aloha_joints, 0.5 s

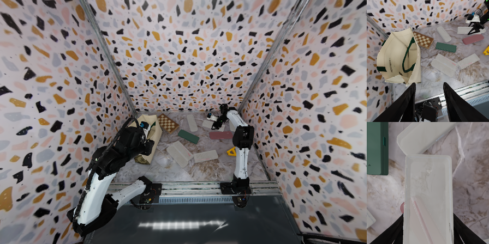R joints 2 134 121 -69 -20 -59, 486 -228 85, 13 34 -93, 89 -45 -4, 69. L joints -32 55 95 -88 -12 -13, 164 241 364, 69 -17 -70, -25 -97 -1, 49. Camera -131 66 885, 64 -2 -77, -1 -100 1
[-0.567, 0.953, 1.660, -1.532, -0.218, -0.228, 0.52, 0.034, 2.336, 2.105, -1.196, -0.349, -1.024, 0.74]

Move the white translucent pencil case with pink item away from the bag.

[-0.567, 0.953, 1.660, -1.532, -0.218, -0.228, 0.53, -0.051, 2.292, 2.098, -0.947, -0.238, -0.435, 0.70]
